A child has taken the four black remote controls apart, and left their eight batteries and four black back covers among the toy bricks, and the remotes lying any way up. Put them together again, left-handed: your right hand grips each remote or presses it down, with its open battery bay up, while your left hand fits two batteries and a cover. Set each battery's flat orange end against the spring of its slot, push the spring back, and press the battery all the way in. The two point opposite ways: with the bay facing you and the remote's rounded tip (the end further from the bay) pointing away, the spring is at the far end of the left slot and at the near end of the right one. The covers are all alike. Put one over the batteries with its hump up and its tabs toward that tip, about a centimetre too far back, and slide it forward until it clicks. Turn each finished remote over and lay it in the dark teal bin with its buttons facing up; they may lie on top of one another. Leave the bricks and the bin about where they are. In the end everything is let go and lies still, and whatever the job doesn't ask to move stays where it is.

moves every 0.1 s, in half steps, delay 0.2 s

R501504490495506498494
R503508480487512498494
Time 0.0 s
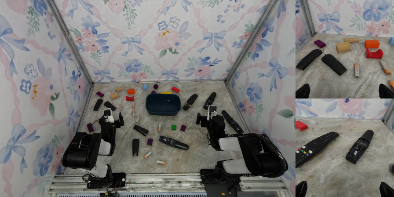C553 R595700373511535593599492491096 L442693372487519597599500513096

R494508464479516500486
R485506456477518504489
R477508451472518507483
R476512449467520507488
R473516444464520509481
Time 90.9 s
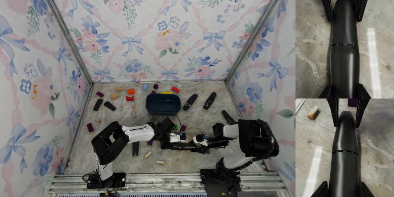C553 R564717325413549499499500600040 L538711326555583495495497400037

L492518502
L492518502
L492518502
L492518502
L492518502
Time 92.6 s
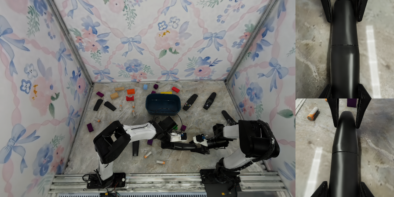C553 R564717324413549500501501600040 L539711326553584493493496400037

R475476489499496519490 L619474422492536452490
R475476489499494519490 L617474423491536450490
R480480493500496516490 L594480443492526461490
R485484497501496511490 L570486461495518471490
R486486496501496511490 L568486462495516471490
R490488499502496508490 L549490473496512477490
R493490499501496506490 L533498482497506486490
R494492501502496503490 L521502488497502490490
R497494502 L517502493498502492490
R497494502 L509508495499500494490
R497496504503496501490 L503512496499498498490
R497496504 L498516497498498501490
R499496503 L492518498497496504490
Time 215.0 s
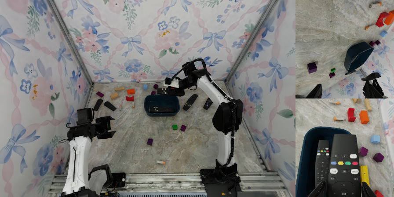C553 R532674400432572518501477597045 L452676342542574552487448584062

R478568505477504492490
R486566499478504494490
R484558504481502495490
R483554507484502495490
R488546500486500496490
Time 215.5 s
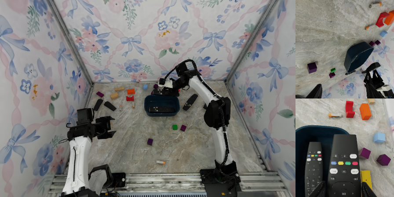C553 R526684406435574515502482598045 L452676342542574552487448584062

R494544490485500494490
R497538490486500496490
R498538492487500498490
R496540493487500498490
R497538490487500498490
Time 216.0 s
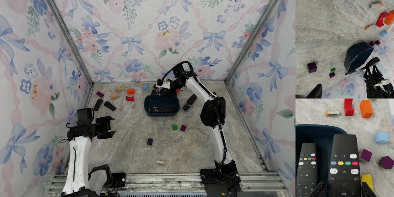C553 R524689409435575514502483599045 L452676342542574552487448584062

R496538489487500498490
R494540485486498499490
R495542482484498500490
R497542479484498500490
R499538478483498498490
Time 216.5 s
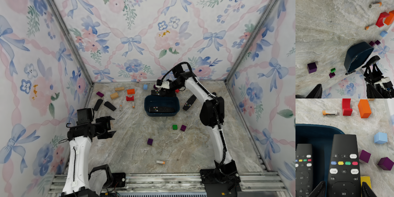C553 R523691410435574515502482598045 L452676342542574552487448584062

R500534475483498498490
R499528478484498500490
R499528478484498500490
R499528478484498500490
R500526479486498499490
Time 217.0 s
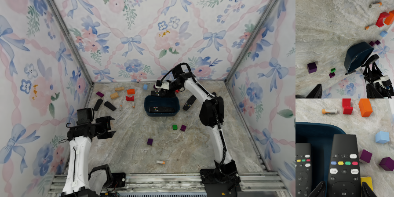C553 R523692410434574515502483598045 L452676342542574552487448584062

R502518483490500499490
R501508490495500498490
R500498496
R499488503
R498486505
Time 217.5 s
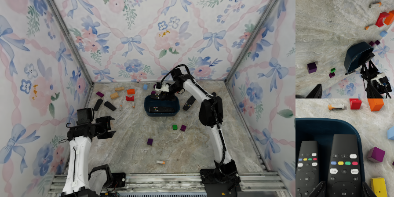C553 R523697407435576508502491600045 L452676342542574552487448584062

R500488504
R500486504
R498488505
R498488505
R500488504
R501494502
R500496500
hold
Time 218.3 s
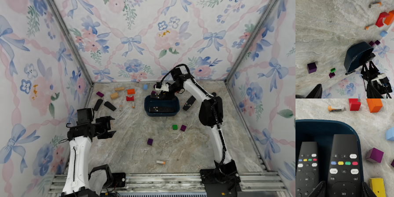C553 R523696407435575509502490599045 L452676342542574552487448584062

R494506497
R484518493503498501490
R478528485
R475532480503496501490
R482528487505496502490
R489516501509498504490
R499502510511500503490
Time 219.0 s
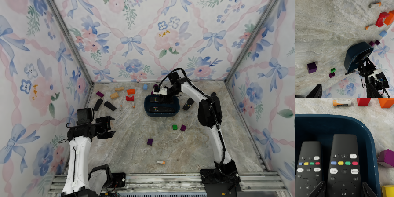C553 R519705403436576504499493600045 L452676342542574552487448584062

R501502511509502504490
R502504508508502502490
R503508505505502502490
R505506504
R504508503
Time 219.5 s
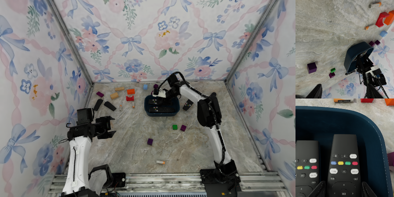C553 R518709404435576506499491600045 L452676342542574552487448584062

R504514503
R503520505
R503524505
R502524503
R505524502
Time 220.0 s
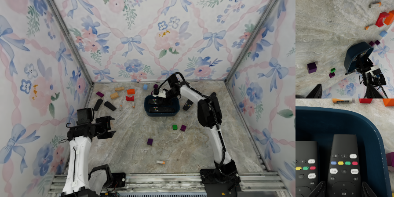C553 R518709404434575508500489599045 L452676342542574552487448584062

R504524500
R504524500
R504524500
R504524500
R504522500
R506522499
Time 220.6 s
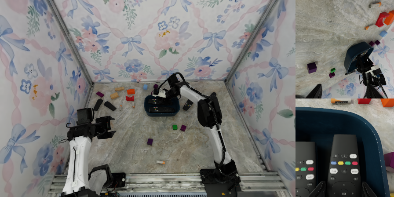C553 R518709405434574508500489599045 L452676342542574552487448584062

R506520499
R506518499
R506518499
R506518499
R506518499
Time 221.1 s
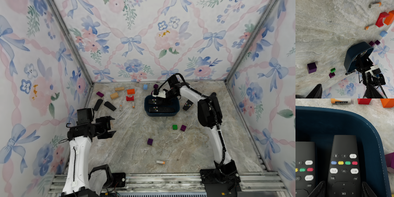C553 R518709405433574509500488599045 L452676342542574552487448584062

R506516499
R506518499
R506518499
R506516499
R506516499
R506516499
R506518499498500497514
R506516499498500497508
R506516499498500497507
R504510500
R503506498
R503506498
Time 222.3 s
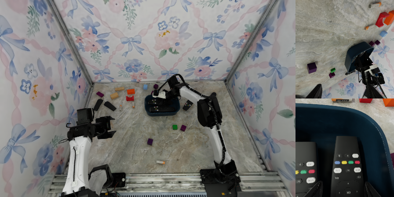C553 R518711405433574509499487599052 L452676342542574552487448584062

R503504498
R510498494
R517490493
R522482490
R525476488
R525454484
R524434477495502498500
R520412470
R509392467
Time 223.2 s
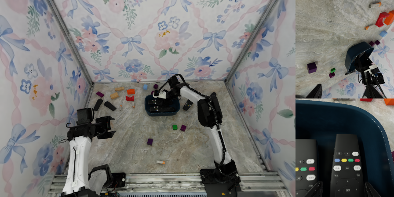C553 R519711405434575508498488599052 L452676342542574552487448584062

R505384476503500501500
R507380487505500502500
R519370501509508495500
R536362503508514486500
R564358508510526476500
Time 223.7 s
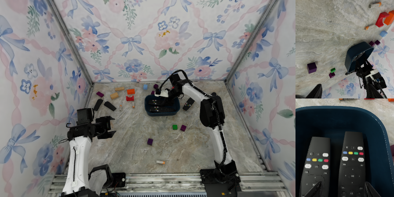C553 R523704401438578504499494600052 L452676342542574552487448584062

R585358510510534472500
R602382507508538473507
R607400507507540476507
R595414502507534480500
R590422505510532481500
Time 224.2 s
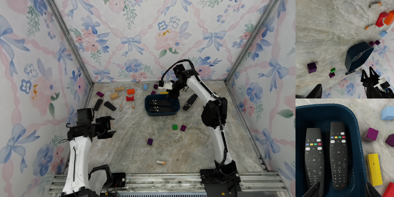C553 R536688405455588516514490598058 L452676342542574552487448584062

R588422506513532482500
R578424505514530483500
R585430508514532483506
R589440508511532483506
R576444506510528485500
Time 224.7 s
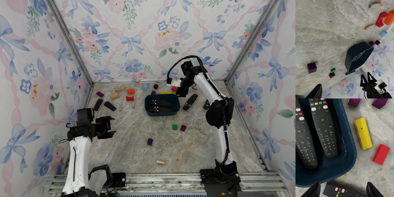C553 R551686407470593521528487595060 L452676342542574552487448584062

R579456506508530482500
R577466507507532480500
R563466506509526483500
R562484509505528484500
R565502510501530481500
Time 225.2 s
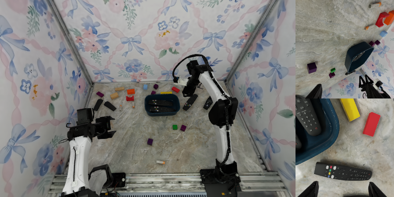C553 R566687409488596524542483589064 L452676342542574552487448584062

R554508507498526485500
R550528507494524485500
R545536507493520488500
R542536509495518491500
R532518508497514495500
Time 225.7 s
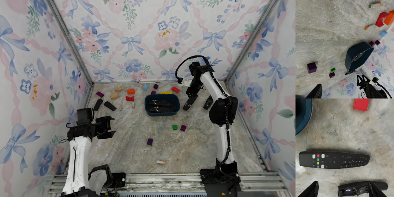C553 R577694410503598520552482583064 L452676342542574552487448584062

R523514508499510498500
R516512507500506500500
R509508509501506502500
R509506509501504502500
R507500508
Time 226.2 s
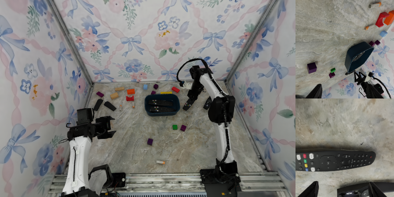C553 R582702410508599514555485582064 L452676342542574552487448584062

R504490507508550510500
R500480509513594516500
R500476509517632523500
R500476509518652524500
R500476509519662526500
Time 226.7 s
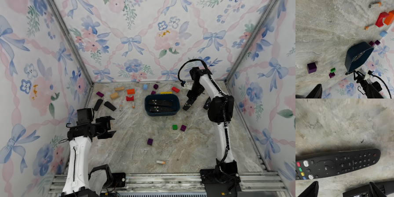C553 R583705410508599512573486567064 L452676342542574552487448584062

R499476510520666528500
R498476508520668528500
R498478508520670528500
R500484504514626522500
R503488505510580513500
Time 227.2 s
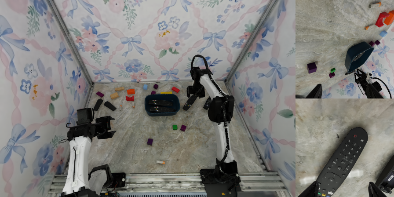C553 R582705411509599512595495469064 L452676342542574552487448584062

R503490505507542508500
R499494507506522506500
R497498506504512507500
R497496506504508507500
R498494505503506505500
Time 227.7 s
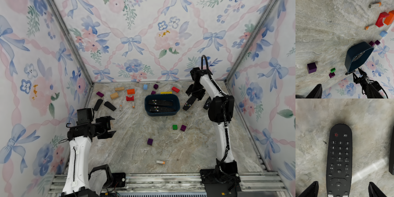C553 R582706411509599511581499441064 L452676342542574552487448584062

R500490504505506504500
R500488504504504503500
R498486505504504503500
R500484504505504502500
R499484507506504503500
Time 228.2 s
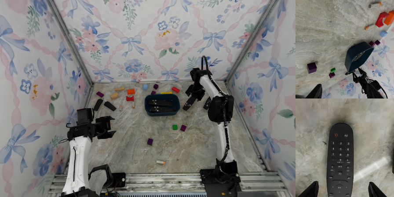C553 R582707411507599510580500440064 L452676342542574552487448584062

R499484507505502502500
R500486504
R499486503
R499486503
R499486503
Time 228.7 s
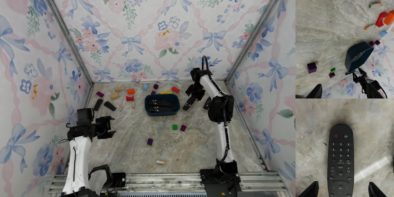C553 R582707411507599511579501439064 L452676342542574552487448584062

R498486501
R501494511511502499500
R503500521516504496500
R504512519514504497500
R503518517510502497500
R503522510505502497500
R503514505
R504516503
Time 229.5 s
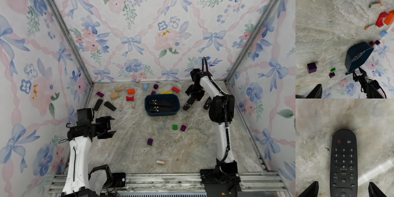C553 R582710414507598516578505438064 L452676342542574552487448584062

R504518500
R503522498
R504526495
R503524496
R503520496
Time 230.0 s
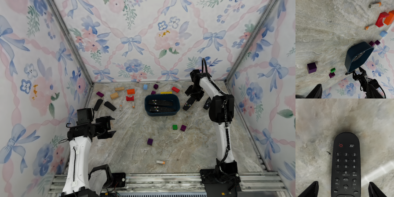C553 R582712414507598517578506437064 L452676342542574552487448584062

R503512498
R505510497
R504508495
R504508495
R503508494
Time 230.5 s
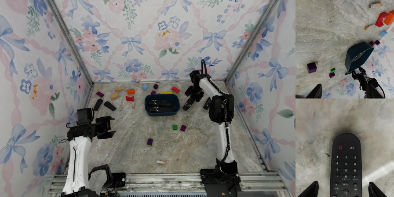C553 R582713414507598517578506437064 L452676342542574552487448584062

R504508495
R503504496
hold
hold
hold
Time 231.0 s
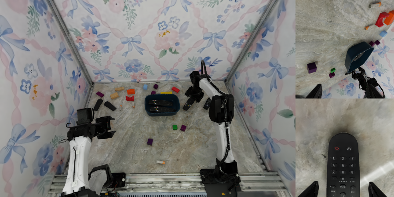C553 R583714414508598516578504437064 L452676342542574552487448584062

hold
R499504498
R501508497
R500510496
R498506497
hold
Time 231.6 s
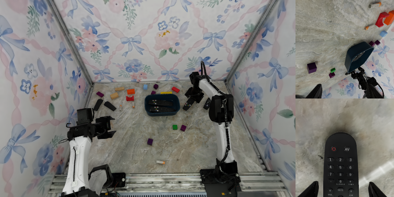C553 R583716413509598515578503437064 L452676342542574552487448584062

R498490505
R498490505
R497492504
R499492503
R499492503
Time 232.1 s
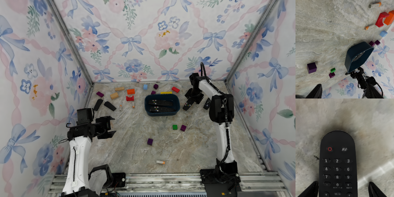C553 R583718413509598515578503437064 L452676342542574552487448584062

R498492501
R498494501
R498496501
hold
hold
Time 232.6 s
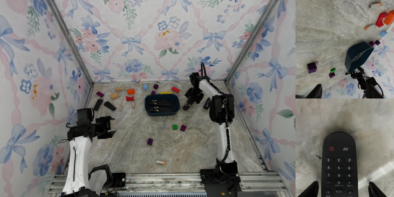C553 R583717413509598516578504437064 L452676342542574552487448584062

hold
R500500500498500501460 L511494503501498502500
R500500500498500501460 L520490507
R500486496498500501460 L541480512507508496500
R500470496498500501460 L555474517513516490500
R500440496499500503460 L555472520520522487505
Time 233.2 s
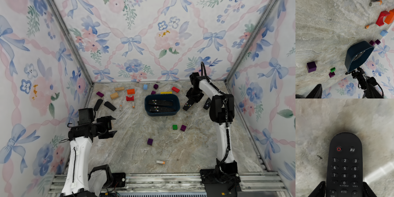C553 R583716413508598517577504437045 L454676342543574552488448584062

R499412498503500505460 L554474518523526483505
R499408498504500507490 L547480515521524484500
R498402492510502517490 L551488513522530481500
R498400488515504526490 L557490512523534480500
R500416488514504529490 L550492511521532484500
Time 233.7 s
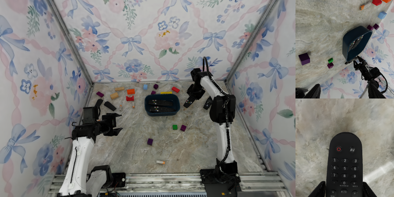C553 R582706413507598518578506437045 L463672346554565553493440580066

R500416488517506531490 L554492511523534485505
R493422492518504536490 L555494513525536484505
R490438494516504532490 L551496509523532485500
R486428499519504535490 L551498510525534484500
R482420501523504537490 L554496511529536482500
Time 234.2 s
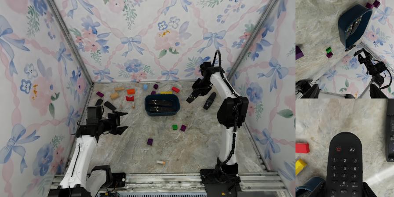C553 R584687410492596528572526435045 L472671348570552549500432573071

R482428501521504534490 L549496509525534484500
R480418502525504537490 L551496509527534483505
R475414500526504538490 L552492508531536483505
R476426502524502535490 L549494505528532484500
R467420502525504537490 L550492504529534482500
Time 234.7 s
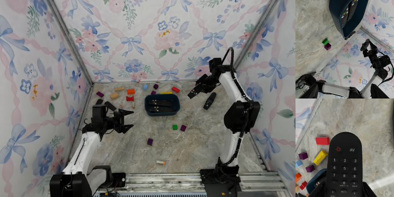C553 R583675408478590539563543436045 L479672351581541542504425566074

R459414500527504540490 L551488501532536480500
R462426501525502537490 L546490500529534482500
R450422500528502537490 L544490496527534483500
R441420501531502540490 L544488496529534482500
R442430503528502537490 L540490494527532483500
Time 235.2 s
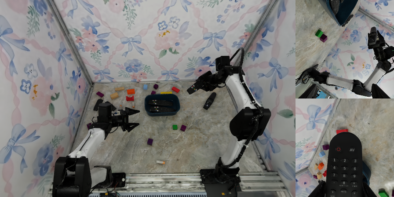C553 R579662405464579550550561439045 L487672353591528531507417555075

R427430500533502539490 L539494496525530484500
R415430499536502540490 L540496498524528486500
R425442501533500534490 L534496499521524488500
R427444500536504535490 L539496504519522489500
R429452500539508538490 L543492511521520488500
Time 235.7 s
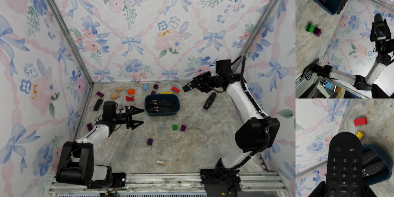C553 R567654399453564561532577445045 L494673354597517518508410543075

R429472487538508539490 L559490520521518488500
R432474485539510538490 L569486530521514488500
R447480484541512537490 L575476536518506492500
R459488479543512536490 L577472544515498494500
R471496477539512533490 L567472543512492498500
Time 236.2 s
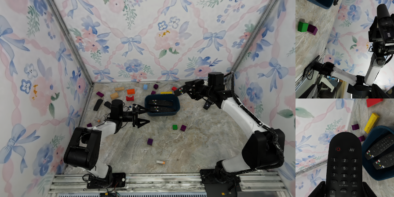C553 R555658391446547570515587453045 L505674358599511508507407537075

R480500477537510530490 L561478539508492498500
R486490483537508525490 L546488534504492500500
R489490481534504520490 L543492529502494499500
R492488482530502517490 L542494522
R492488482528500514490 L540496519
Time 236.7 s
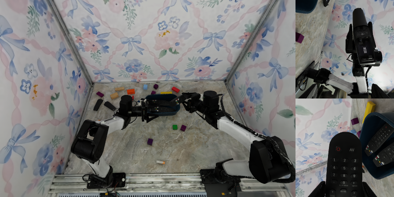C553 R552670382446535576501591459045 L516670364599510510506406534075

R490484487525500511490 L534496516
R490482490521498509490 L531496515
R491478491520496507490 L527498512
R491480491518496508490 L528498510
R489482492517494506490 L524500507
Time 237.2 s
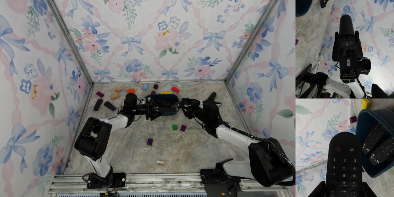C553 R552675378445530578497593463045 L522669366599510511505406534075

R487484493515494506490 L523500508
R489478497515494506490 L521500504503502498500
R488474500515494506490 L523500501
R489474501515496506490 L526500497503506498500
R489474501514496504490 L521500497503504498500
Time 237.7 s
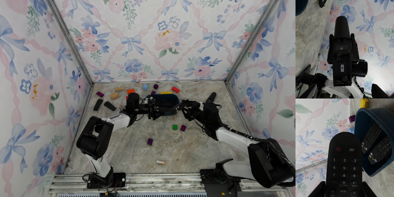C553 R552676376445529578497593463045 L524669366599510511506406534075

R489476501514496504490 L516498500
R489476501514496504490 L512500500
R491478500511496503490 L510500501
R494482501508496502490 L510500501
R496488500505498502490 L510500501
